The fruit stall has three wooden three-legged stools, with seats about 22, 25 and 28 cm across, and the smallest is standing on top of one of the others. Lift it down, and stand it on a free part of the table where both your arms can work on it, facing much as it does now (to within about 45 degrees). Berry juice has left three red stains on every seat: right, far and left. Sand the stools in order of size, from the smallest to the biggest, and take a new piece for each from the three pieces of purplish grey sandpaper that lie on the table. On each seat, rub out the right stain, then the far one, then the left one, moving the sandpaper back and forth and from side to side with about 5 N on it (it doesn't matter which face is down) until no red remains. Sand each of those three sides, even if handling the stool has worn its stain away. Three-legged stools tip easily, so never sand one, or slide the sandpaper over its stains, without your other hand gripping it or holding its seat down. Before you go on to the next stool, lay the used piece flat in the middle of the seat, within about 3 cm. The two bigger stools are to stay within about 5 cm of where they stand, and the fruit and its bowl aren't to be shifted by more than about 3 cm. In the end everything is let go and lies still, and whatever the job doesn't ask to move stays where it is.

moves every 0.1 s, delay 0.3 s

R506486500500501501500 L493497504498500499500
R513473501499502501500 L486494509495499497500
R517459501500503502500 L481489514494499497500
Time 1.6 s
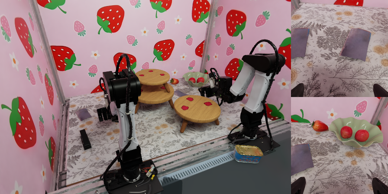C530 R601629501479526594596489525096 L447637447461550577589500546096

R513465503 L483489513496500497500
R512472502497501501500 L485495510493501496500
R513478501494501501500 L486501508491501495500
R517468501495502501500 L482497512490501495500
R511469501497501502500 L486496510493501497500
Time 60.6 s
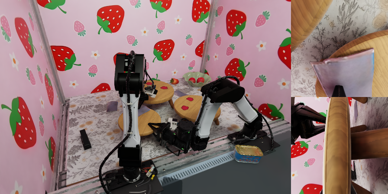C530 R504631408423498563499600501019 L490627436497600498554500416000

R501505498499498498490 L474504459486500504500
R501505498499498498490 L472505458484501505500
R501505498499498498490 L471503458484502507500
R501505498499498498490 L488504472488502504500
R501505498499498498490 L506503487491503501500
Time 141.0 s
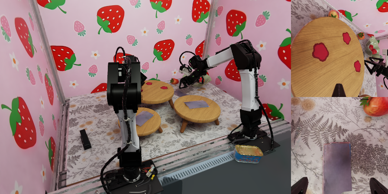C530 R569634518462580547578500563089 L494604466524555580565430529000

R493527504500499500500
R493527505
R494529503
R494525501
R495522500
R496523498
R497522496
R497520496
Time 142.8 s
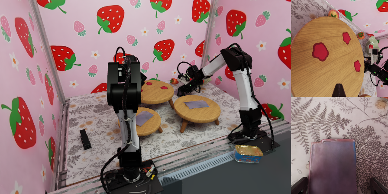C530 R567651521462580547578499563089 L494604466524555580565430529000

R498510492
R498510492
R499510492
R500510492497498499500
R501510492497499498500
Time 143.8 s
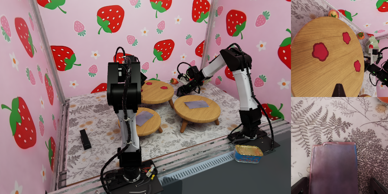C530 R566651521461577549577499563089 L494604466524555580565430529000

R499504493496499499468
R501503496496500498482
R504503497496501498491
R504503497496501498491
R504503498497500498491
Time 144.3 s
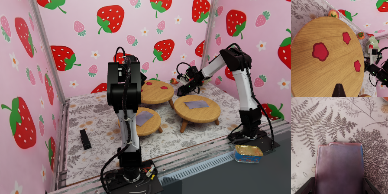C530 R565651520460578548577500564067 L494604466524555580565430529000

R504481498497500499490
R503458498
R503459499
R502463501
R498465508506501503490
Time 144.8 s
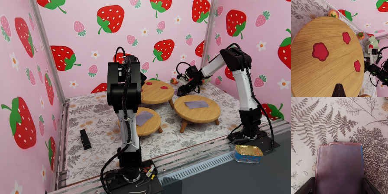C530 R565651519462581544576501564067 L494604466524555580565430529000

R496466512508501504490
R496466514509501505490
R495466514509501505490
R494467515510501505490
R494471516510501505490
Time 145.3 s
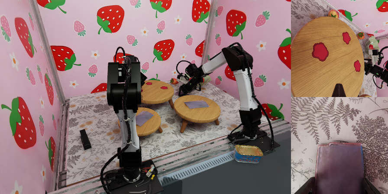C530 R567649515465585538576503564067 L494604466524555580565430529000

R494479515508500504490
R495487512506500503490
R497494508504500502490
R499498504
R500500502
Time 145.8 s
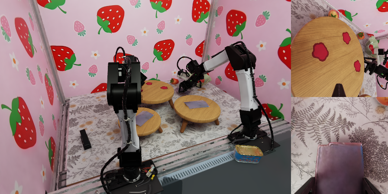C530 R566642518462581544576501564067 L494604466524555580565430529000

hold
R501503499
R501503499
R501503498
R501503498
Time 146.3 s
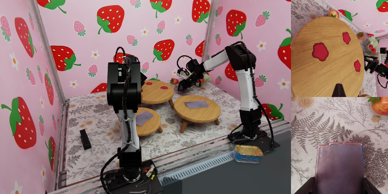C530 R565641520461580546576500564067 L494604466524555580565430529000

R501503498
R501503498
R501503498
R501503498
R500503498
R500503498
R501503498
R500488497 L500509500
R498473496 L500518500
R497459495499498500490 L500528500
R496456499 L500523500
R494450498502498501490 L500515502
R493453493500497500490 L500508503503500500500
R492453490498496499490 L500509503503499500500
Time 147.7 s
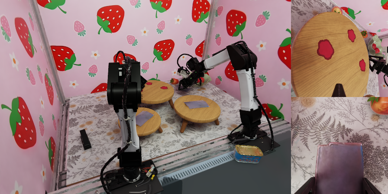C530 R566634519461580545576500564067 L494612465524558578565431531000

R492461490499496500490 L500510502
R486464483499492500490 L500510502
R481468475498489499490 L500508502
R473465471498485499490 L500510501
R477469476500488500490 L500508501
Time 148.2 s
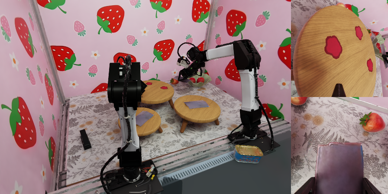C530 R564619519460579546575500566067 L494616465524556579565430530000

R475476473500486501490 L500508500
R473484469500484500490 L500507500500499500500
R466486465499481500490 L500508500
R461486463500480501490 L500509500
R461486463501479501490 L500509499499499500500
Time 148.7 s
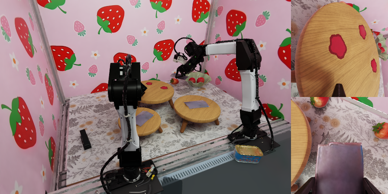C530 R555612511455580539565500576067 L494619465524556579565430529000

R465489466501481501490 L499509499
R475490474500485501490 L499506499
R478490479500487502490 L499507499498499500500
R480491482500489501490 L499508498
R480493482500489501490 L499509497
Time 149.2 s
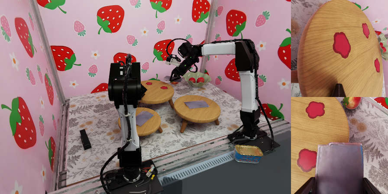C530 R542611498448581528546499589067 L494621465524556579565430529000

R480495482499489501490 L499510497
R483498484499491500490 L499511497497499500500
R486499487498492500490 L499511497497499500500
R487501489498493500490 L499511496496499500500
R487502489498493500490 L499512496496499500500
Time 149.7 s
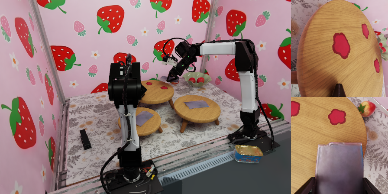C530 R537609493444580524537498593067 L494621465524555580565430529000

R487503489498493499490 L499513495496499500500
R487504489498493499490 L499513495496499500500
R489504491498494499490 L499513495496499500500
R492505493497496499490 L499512495495499500500
R493505495497497499490 L499513495495499500500
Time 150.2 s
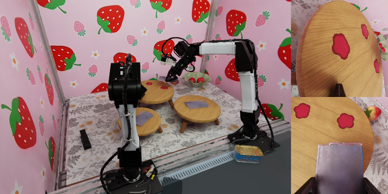C530 R534607491443579521532498595067 L494621466524555580565430528000

R493505495497497500490 L499512495495499500500
R493505495497497500490 L499512495495499500500
R493504495497497500490 L499512495495499500500
R494504496498497499490 L499512495495499500500
R497502497 L499512495495499500500
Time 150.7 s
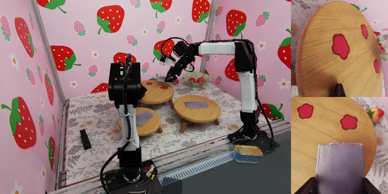C530 R533608490443579520531498595067 L494621466524555580565430528000

R499501498 L499512495495499500500
L499512495495499500500
L499512495495499500500
L499512495495499500500
L499512495495499500500
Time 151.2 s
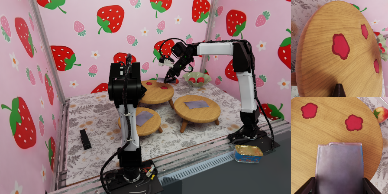C530 R532609489443580517528500596067 L494621466524555580565430528000

R500508501 L499514494495499500500
R500517501 L499517493494499500500
R500526502 L499519493493499500500
R500533502 L499521492492499500500
R500530503 L499521491492499500500
R499525504 L499521491492499500500
R498518504 L499521491491499500500
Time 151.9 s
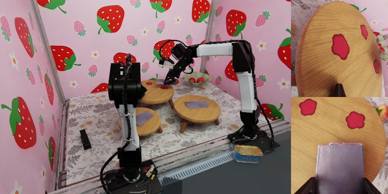C530 R532614488444581516528500596067 L494621466524554581565429528000

R499515504 L499521491491499500500
R499511503501501502518 L499521491491499500500
R500509502501501501518 L499521491491499500500
R501498502500501501513 L499521491491499500500
R501490502 L499521491491499500500
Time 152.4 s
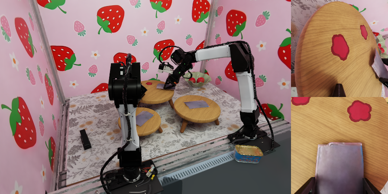C530 R532620489443581517528500596071 L494621466524554581565429528000

R501487501 L499521491491499500500
R501487502 L499521491491499500500
R502492500 L499521491491499500500
R504497499500503501460 L499521491491499500500
R504499499501505504460 L499521490491499500500
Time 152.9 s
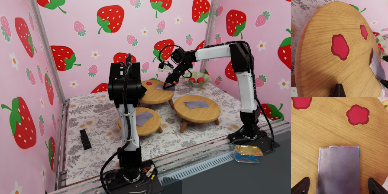C530 R531616489442580517528499596084 L494621466524554581565429528000

R503501500502507506460 L499520491491499500500
R503500500503509508460 L499521491491499500500
R500494503505510510464 L499521491491499500500
R500494503505510510486 L499521490491499500500
R500496504505511510500 L499521491491499500500
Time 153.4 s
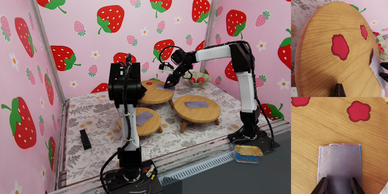C530 R532620488442579518530501595015 L494621466524554581565429528000

R500499504505511509500 L499521490491499500500
R501498504504509507500 L499521491491499500500
R501501504503507504500 L499521491491499500500
R503504504502506502500 L499521490491499500500
R504506503502505501500 L499520490491499500500
